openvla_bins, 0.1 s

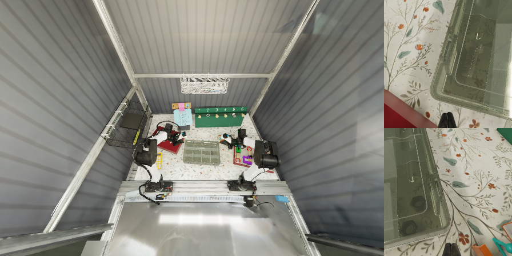R 262 130 948, -76 11 64, 32 -79 52, 0. L -83 126 961, 68 34 65, 18 78 -60, 0. Camera 897, -2 -61 -79

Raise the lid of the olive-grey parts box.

128 128 128 128 129 128 0 128 128 128 128 128 128 0
